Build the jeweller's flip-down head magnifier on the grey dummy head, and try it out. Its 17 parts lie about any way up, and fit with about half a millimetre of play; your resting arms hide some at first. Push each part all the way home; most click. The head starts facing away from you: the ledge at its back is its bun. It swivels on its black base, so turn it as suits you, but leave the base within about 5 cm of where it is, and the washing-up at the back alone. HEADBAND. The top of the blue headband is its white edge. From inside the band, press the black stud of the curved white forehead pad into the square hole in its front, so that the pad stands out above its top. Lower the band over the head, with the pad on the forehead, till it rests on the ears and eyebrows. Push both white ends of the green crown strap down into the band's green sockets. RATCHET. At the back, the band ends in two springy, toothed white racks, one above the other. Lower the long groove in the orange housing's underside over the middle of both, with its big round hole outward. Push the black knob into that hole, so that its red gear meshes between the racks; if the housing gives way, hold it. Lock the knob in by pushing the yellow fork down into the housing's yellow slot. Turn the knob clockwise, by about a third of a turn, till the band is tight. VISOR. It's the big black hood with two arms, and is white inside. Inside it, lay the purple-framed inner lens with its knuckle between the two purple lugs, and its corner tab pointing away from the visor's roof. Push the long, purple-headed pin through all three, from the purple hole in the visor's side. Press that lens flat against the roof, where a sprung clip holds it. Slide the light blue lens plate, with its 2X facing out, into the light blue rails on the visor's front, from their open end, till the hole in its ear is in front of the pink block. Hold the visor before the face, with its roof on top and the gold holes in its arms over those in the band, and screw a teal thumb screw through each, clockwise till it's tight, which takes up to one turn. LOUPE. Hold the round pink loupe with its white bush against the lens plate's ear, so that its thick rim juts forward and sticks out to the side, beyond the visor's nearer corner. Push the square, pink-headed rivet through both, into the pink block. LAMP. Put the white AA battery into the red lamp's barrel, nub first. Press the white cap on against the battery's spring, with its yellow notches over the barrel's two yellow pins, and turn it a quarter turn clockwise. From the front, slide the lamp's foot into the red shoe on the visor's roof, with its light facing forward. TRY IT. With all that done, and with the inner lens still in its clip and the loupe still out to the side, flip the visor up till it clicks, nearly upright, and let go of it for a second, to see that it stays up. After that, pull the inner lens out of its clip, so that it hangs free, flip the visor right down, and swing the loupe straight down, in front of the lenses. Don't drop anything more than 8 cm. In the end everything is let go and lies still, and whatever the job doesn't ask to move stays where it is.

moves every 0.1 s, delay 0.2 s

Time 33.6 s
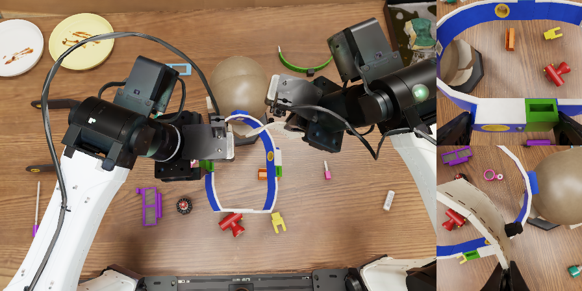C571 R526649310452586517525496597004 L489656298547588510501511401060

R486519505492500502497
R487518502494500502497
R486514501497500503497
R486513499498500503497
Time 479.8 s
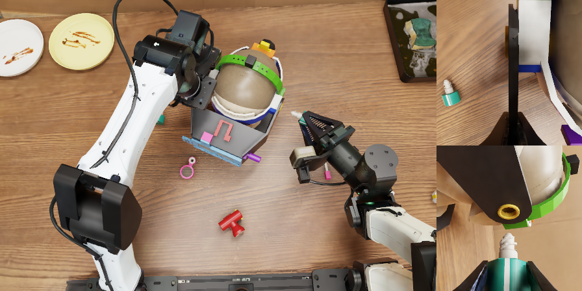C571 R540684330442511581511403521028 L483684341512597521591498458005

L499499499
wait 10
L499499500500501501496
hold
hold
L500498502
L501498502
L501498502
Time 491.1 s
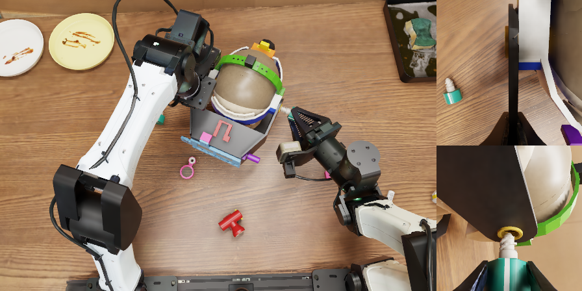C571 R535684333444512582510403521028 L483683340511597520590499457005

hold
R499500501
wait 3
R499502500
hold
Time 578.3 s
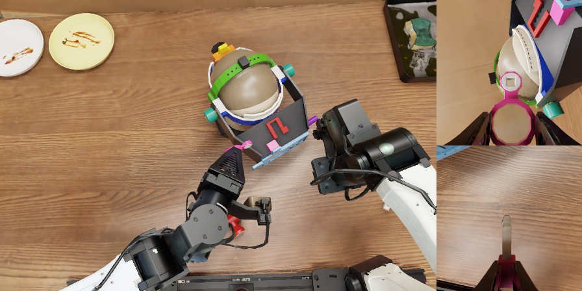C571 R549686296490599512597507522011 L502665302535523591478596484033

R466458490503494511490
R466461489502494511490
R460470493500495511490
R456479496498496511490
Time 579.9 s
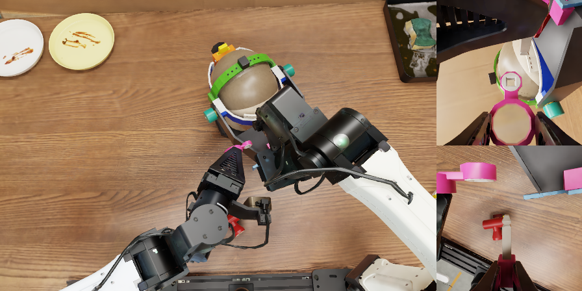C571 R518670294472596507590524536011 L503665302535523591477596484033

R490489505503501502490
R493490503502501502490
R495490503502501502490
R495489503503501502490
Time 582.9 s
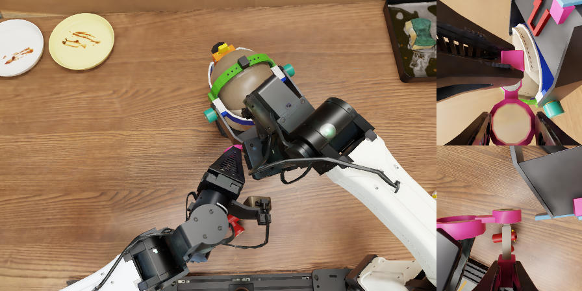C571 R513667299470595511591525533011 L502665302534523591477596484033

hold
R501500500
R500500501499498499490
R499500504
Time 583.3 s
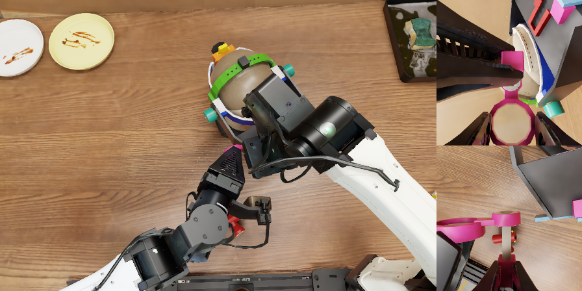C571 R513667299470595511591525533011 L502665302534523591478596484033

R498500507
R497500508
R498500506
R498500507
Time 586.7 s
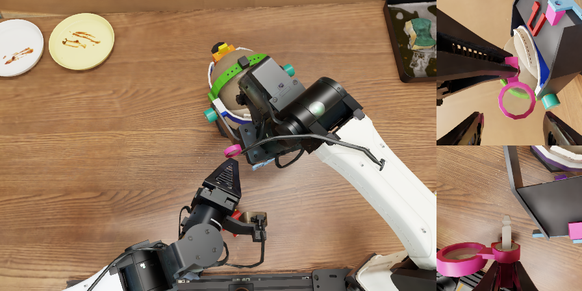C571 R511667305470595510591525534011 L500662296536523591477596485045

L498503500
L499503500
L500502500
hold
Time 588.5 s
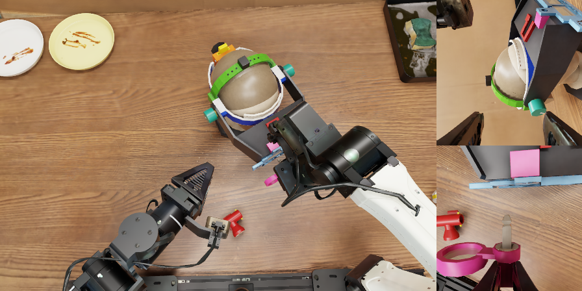C571 R531680296484597517587506548011 L491667294560519578490598483045

R509517506501499494490 L512507486488514487500
R508507503501500496490 L512505485486514486500
R506504504502501497490 L512508485482513485500
R506504503501501498490 L512508485480513484500
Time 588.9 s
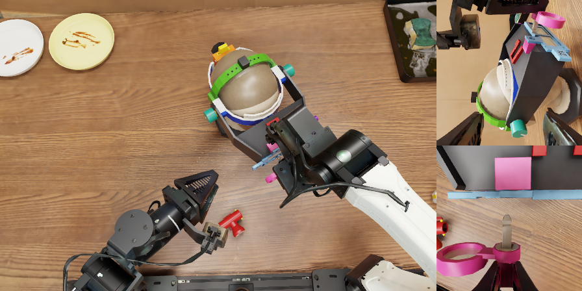C571 R532685299486597520586502551011 L494671291571521568498596472045

R505504503501501498490 L512509486478513484500
R504503502 L512511487476512485500
R503502501 L512510487476512485500
R502501501 L511508487475511486500
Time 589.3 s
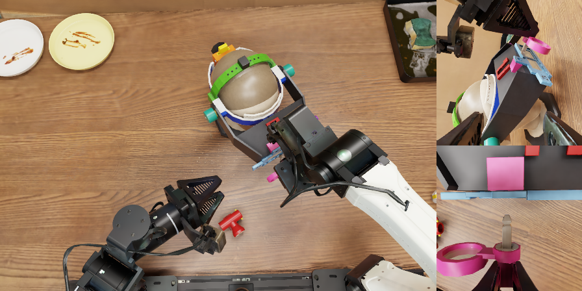C571 R533686300487597521586501551011 L496674288579521557509589455045

L509508489475510487500
L509507490475510487500
L508507491474509487500
L508507491473509488500
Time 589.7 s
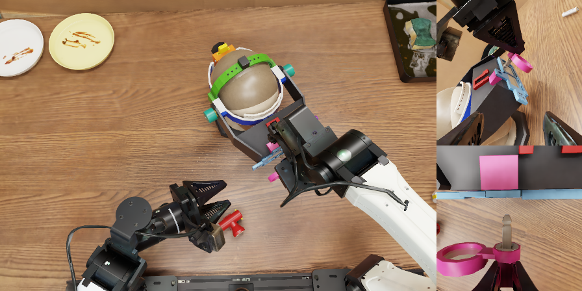C571 R533686300488597521586500551011 L499677286586522545516574435045

L507506492473509488500
L507505493474509488500
L506506494473508489500
L505506495473508489500
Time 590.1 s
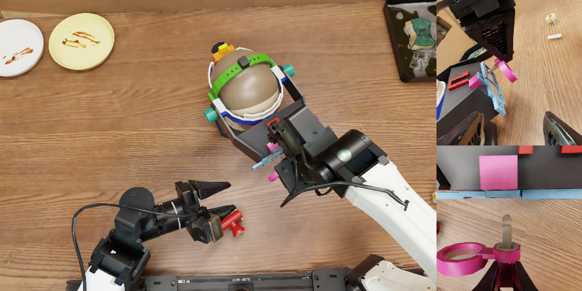C571 R533686300488597521586499551011 L501680285591521535519553418045

L505505499473508489500
L504506501473509490500
L502506501476508491500
L501501502483507492500
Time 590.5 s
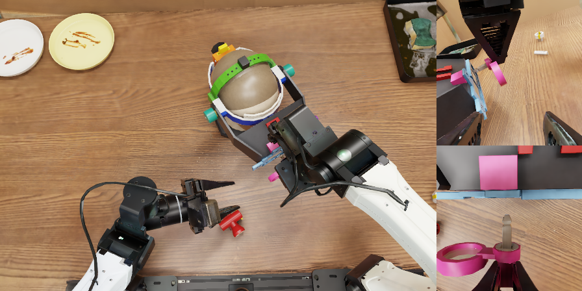C571 R533686300488597521586499551011 L503683286595519525519528406045

L501498503488506493500
L501499504489506494500
L500498505491506495500
L500497506492505495500
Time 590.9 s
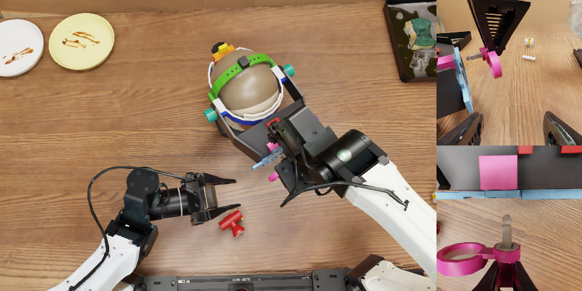C571 R533686300488597521586499551011 L504686288597516517516509402045

L500492505497504496500
L500490504500503497500
L500489504502503497500
L500490505503502498500
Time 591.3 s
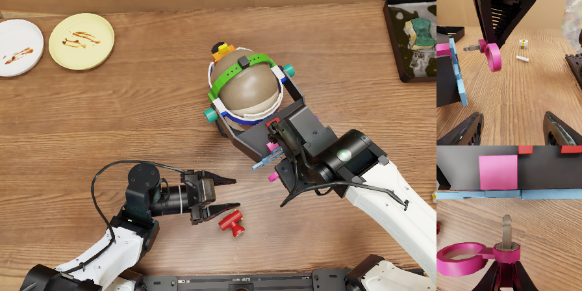C571 R533686300488597521586499551011 L504688288598515514514499401045

L500490506503502498500
L500492504503502498500
L500496502
hold
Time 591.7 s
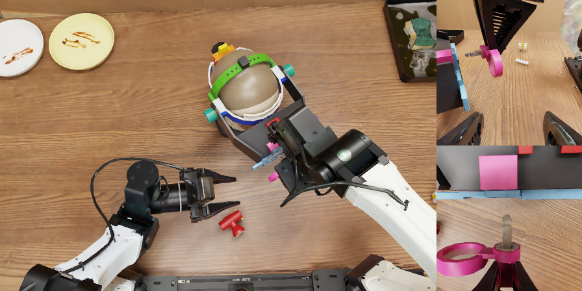C571 R533686300488597521586499551011 L504686289598514513513499401045

hold
hold
hold
hold
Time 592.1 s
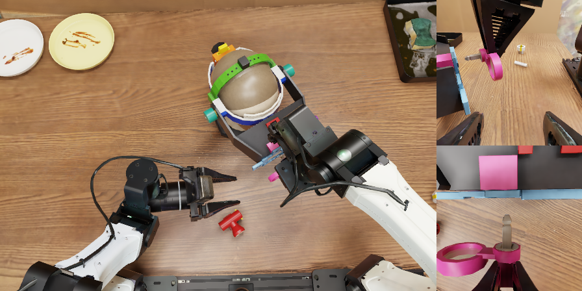C571 R533686300488597521586499551011 L504685289599512511511500401045

hold
R497500502502501501490
R495500503503501501490
R495501504
R498502503
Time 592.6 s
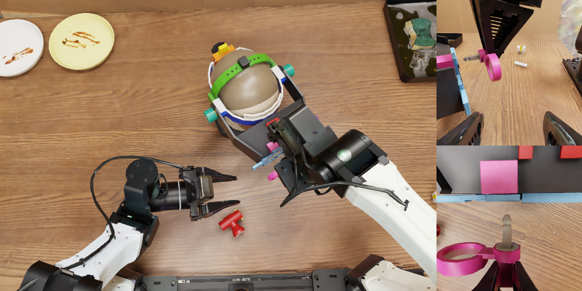C571 R533686300488597522586500551011 L504685289599512511511500401045

R499502502
R499502501
hold
hold
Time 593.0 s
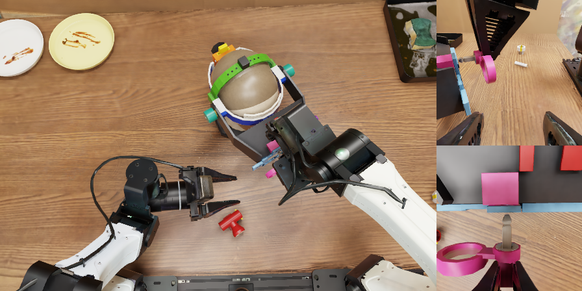C571 R532686302487596523586500551011 L504685289599512511511500401045

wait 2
R499500501
R498501501
R498500501
hold
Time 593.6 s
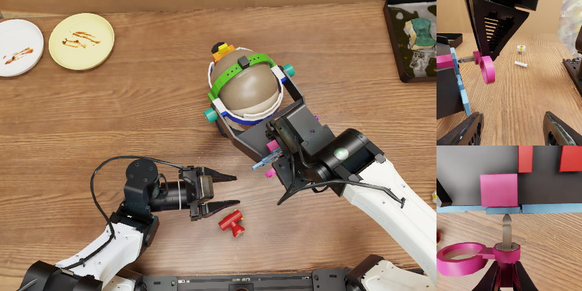C571 R532687302487596523587499550011 L504685289599512511511500401045

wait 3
R499498501
R499498502500498501490
R499498502
R499498502
R499497502
R499497501
R498497501
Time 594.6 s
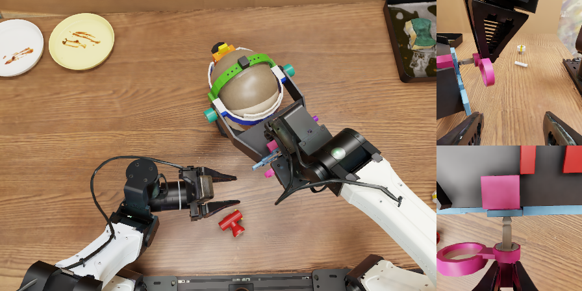C571 R532687302488597523587499550011 L504685289599512511511500401045

R498497501
R499498501
hold
hold
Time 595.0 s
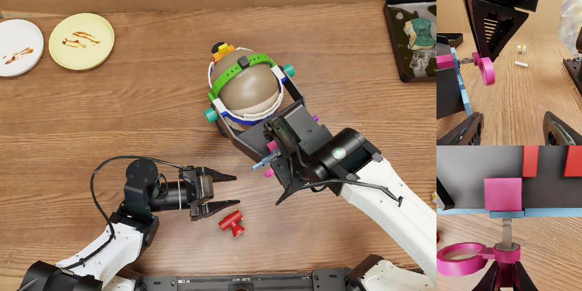C571 R531687302487596523586499551011 L504685289599512511512500401045

hold
hold
hold
hold
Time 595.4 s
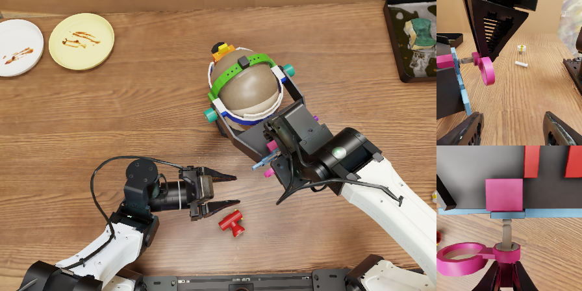C571 R531687302487596523586499551011 L504685289599512512512500401045

R501499501
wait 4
R499500501
R498500503500501499490
R498501503
R498501503
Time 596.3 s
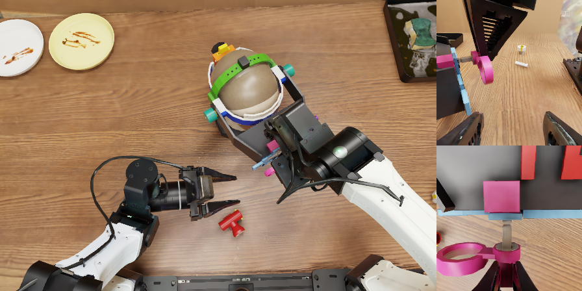C571 R531686303487596524586499551011 L504685289599512512512500401045

R499501501
hold
hold
hold
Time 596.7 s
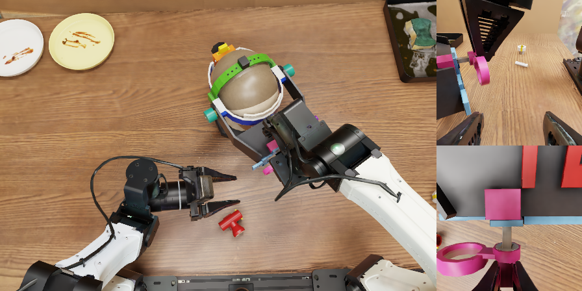C571 R531686303487596523586499551011 L504685289599512512512500401045

R500501501501501500490
hold
R499501504
R497501507
R496501509
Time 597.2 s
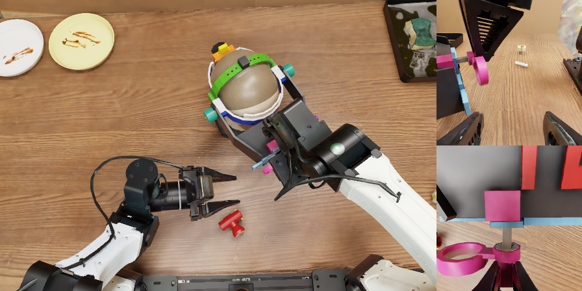C571 R530686304487596524586500551011 L504685289599512512512500401045

R495500509
R497500507
R497498507502500501490
R497497508503500502490
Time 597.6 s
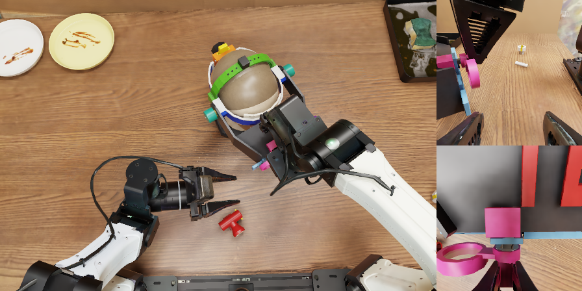C571 R529686306487596524586500550011 L504685289599512512512500401045

R496496508503500502490
R494495508504500502490
R495495507503500502490
R496495507503500502490
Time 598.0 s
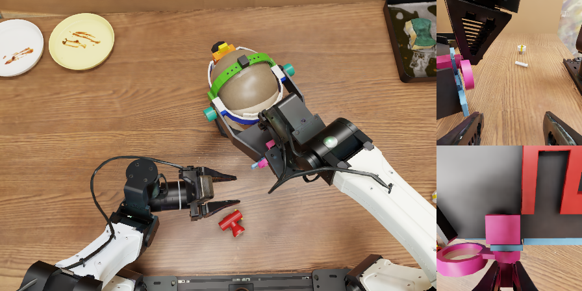C571 R528686307486596525586500550011 L504685289599512512512500401045

R496495508503500502490
R496495507503500502490
R495495507503500502490
R495495507503500502490
R496495507503500502490
R496495506503500502490
R496495506503500502490
R498498502501500501490
R501501498500500500490
R501501498500500500532
R501501499500500500532
R502501497499500499521
R503502495
R502502495
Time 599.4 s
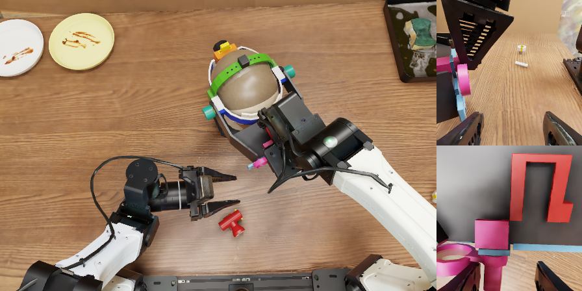C571 R528686308485595527587499550041 L504685289599512512512500401045

R502502495
R503497493
R504492493
R504480493
R504470491
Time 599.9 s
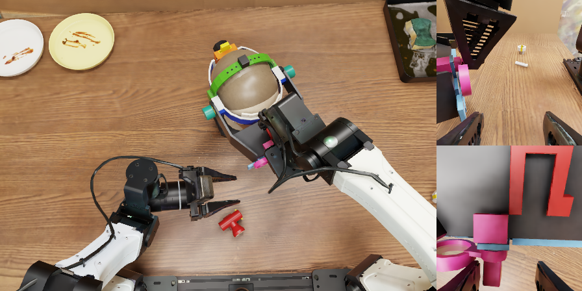C571 R528686307487596525587499550041 L504685289599512512512500401045

R502476494
R500485497502500502500
R501493497
R502496496
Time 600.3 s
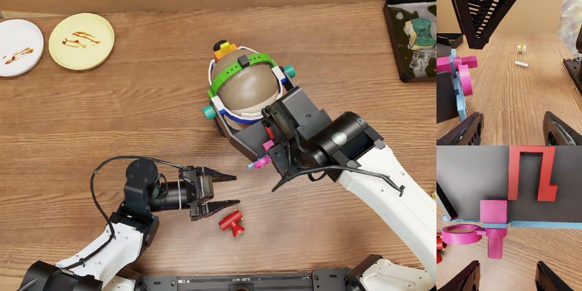C571 R529680306487596525587499550042 L504685289599512512512500401045

R501496497
R501495497
R501496497
R501496498
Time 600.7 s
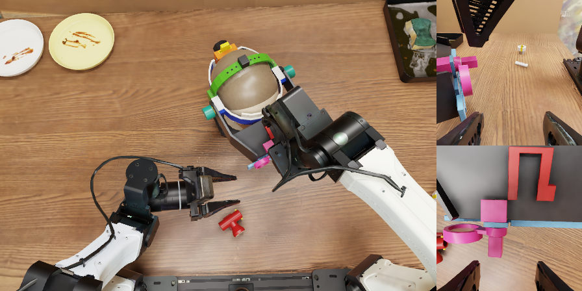C571 R530679306487596525587499550042 L504685289599512512512500401045

R500498499
hold
hold
hold
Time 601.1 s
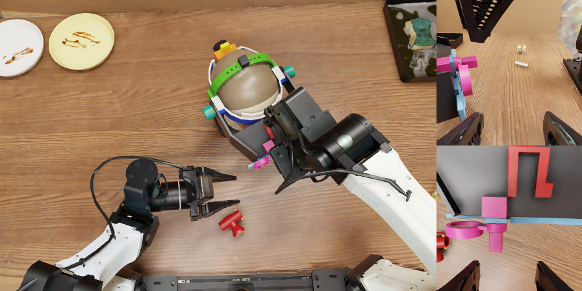C571 R530678305487596526587499550042 L504685289599512512512500401045

R513501507501506501500
R526502514501511501500
R528502514501511501500
R531509513501511501500
R534516513501511500500
R540522512500513500500
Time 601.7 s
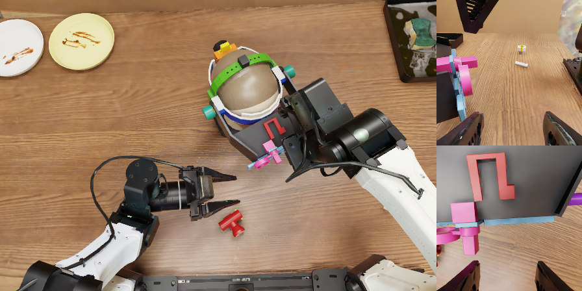C571 R536677309487595529592500540042 L504685289599512512512500401045

R541524509500512499505
R541524507499512499505
R542524505499512499500
R542524503500512500500
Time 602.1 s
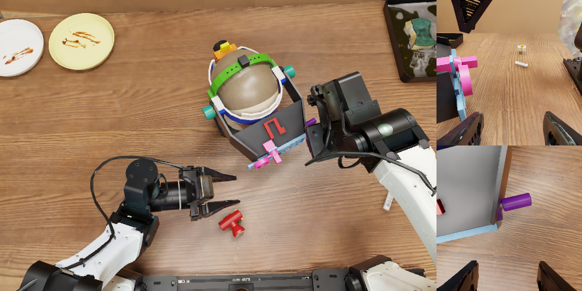C571 R549680315491593534597500524045 L504685289599512512512500401045

R542524499500512500500
R542523497500512500500
R541523495499512499506
R541525492499512499506
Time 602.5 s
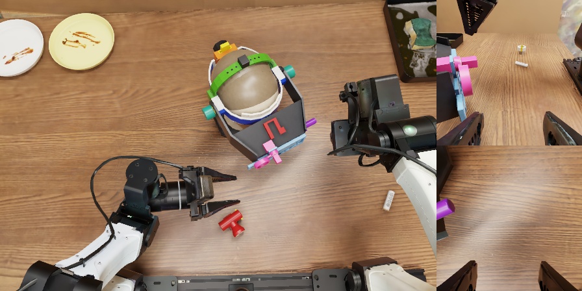C571 R561684318496592538600501509046 L504685289599512512512500401045

R541525490499511500500
R527520491499507500500
R526519489499506500500
R530521487499508500500
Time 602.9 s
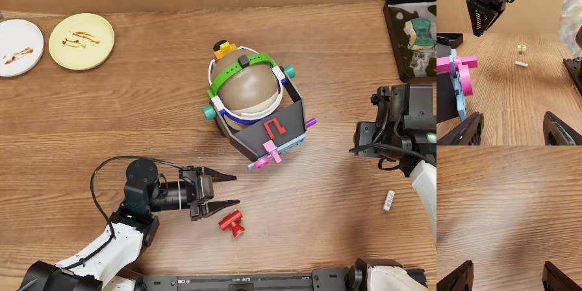C571 R577689318503591541599501490051 L504685289599512512512500401045

R538524484499512499500
R525520487498507499500
R523520484498507499505
R528521481500509499505
